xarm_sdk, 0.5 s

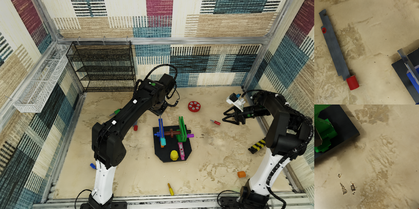R 382 -296 146, 25 77 -59, 87 -44 -22, 50. L 393 75 220, 45 10 -89, -49 -80 -33, 38. Camera -147 70 872, 65 -2 -76, -4 -100 -1
right.set_servo_cartesian([382.1, -296.1, 146.1, -159.5, -51.2, 46.7])
right.set_gripper_position(455)
left.set_servo_cartesian([392.7, 75.4, 220.0, -159.4, -18.1, -38.1])
left.set_gripper_position(342)

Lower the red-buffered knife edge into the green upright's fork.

right.set_servo_cartesian([408.9, -366.6, 82.7, -185.9, -52.0, 58.1])
right.set_gripper_position(457)
left.set_servo_cartesian([394.7, 105.9, 196.2, -149.4, -14.2, -38.6])
left.set_gripper_position(348)
